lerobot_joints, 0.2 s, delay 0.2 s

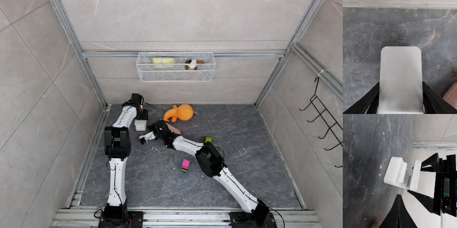R joints 47 159 127 10 -1 -90, 506 223 46, 64 67 -38, 26 28 93, 0. L joints -3 139 122 -47 -2 -4, 581 283 59, 43 1 -90, 3 -100 0, 66. Camera -107 66 901, 65 1 -76, 1 -100 -1
{"right_j1.pos": 46.8, "right_j2.pos": 159.0, "right_j3.pos": 126.8, "right_j4.pos": 10.0, "right_j5.pos": -0.5, "right_j6.pos": -89.9, "right_grip.pos": 0, "left_j1.pos": -3.0, "left_j2.pos": 139.5, "left_j3.pos": 121.9, "left_j4.pos": -46.8, "left_j5.pos": -2.1, "left_j6.pos": -3.9, "left_grip.pos": 70}

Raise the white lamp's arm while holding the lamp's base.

{"right_j1.pos": 46.8, "right_j2.pos": 159.0, "right_j3.pos": 126.8, "right_j4.pos": 10.0, "right_j5.pos": -0.5, "right_j6.pos": -89.9, "right_grip.pos": 0, "left_j1.pos": -3.7, "left_j2.pos": 138.5, "left_j3.pos": 120.4, "left_j4.pos": -46.2, "left_j5.pos": -2.4, "left_j6.pos": -4.4, "left_grip.pos": 59}
